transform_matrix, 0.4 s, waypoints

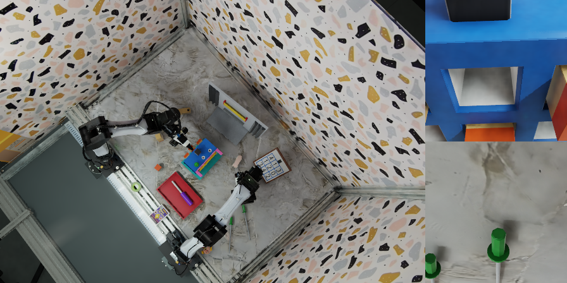R 359 -313 77, -21 -36 -91, 87 -50 -1, 35. L 335 35 147, 11 -94 -33, -99 -11 -1, 0. Camera 289 -169 1508, 10 12 -99, 76 -65 0
right matrix: 0.451 0.866 -0.214 0.359 0.788 -0.499 -0.359 -0.313 -0.418 -0.006 -0.908 0.077; gripper: 0.035
left matrix: 0.029 -0.993 0.111 0.335 -0.327 -0.115 -0.938 0.035 0.945 -0.009 -0.328 0.147; gripper: 0.000

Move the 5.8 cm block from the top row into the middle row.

right matrix: 0.450 0.867 -0.214 0.359 0.789 -0.499 -0.360 -0.313 -0.419 -0.007 -0.908 0.077; gripper: 0.036
left matrix: 0.043 -0.991 0.124 0.341 -0.336 -0.131 -0.933 0.016 0.941 -0.001 -0.339 0.143
